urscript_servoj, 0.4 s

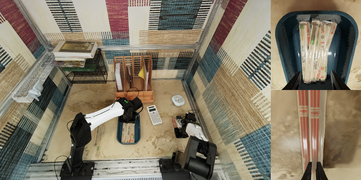R joints -24 73 31 -39 -4 -24, 189 -375 15, 15 1 -99, 1 -100 -1, 10. L joints -54 117 104 -72 -6 -51, 262 -14 111, 9 1 -100, -3 -100 -1, 52. Camera -112 -59 915, 63 -1 -77, -3 -100 -1
servoj([-0.4153, 1.2778, 0.5354, -0.6735, -0.0739, -0.4274]) # right
rq_move(228) # right
servoj([-0.9351, 2.0493, 1.8088, -1.2604, -0.0977, -0.8912]) # left
rq_move(111) # left

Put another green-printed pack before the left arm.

servoj([-0.4137, 1.2490, 0.5784, -0.7484, -0.0736, -0.4258]) # right
rq_move(189) # right
servoj([-0.9491, 1.8559, 1.4118, -0.9887, -0.1320, -0.7295]) # left
rq_move(205) # left
